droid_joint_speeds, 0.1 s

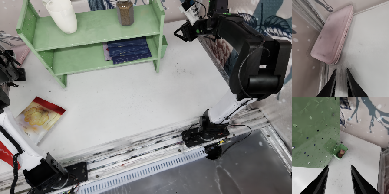R joints -16 88 70 -25 -38 -30, 427 -324 224, 71 43 -55, 51 -86 -1, 50. L joints 19 136 94 0 2 27, 579 502 23, 70 22 -68, -1 -95 -32, 24. Camera -126 7 714, 47 -15 -87, -29 -96 0

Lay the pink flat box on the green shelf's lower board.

[0.00, 0.00, 0.00, 0.00, 0.00, 0.00, 0.46, 0.20, -0.08, -0.07, 0.09, 0.27, 1.54, 0.56]
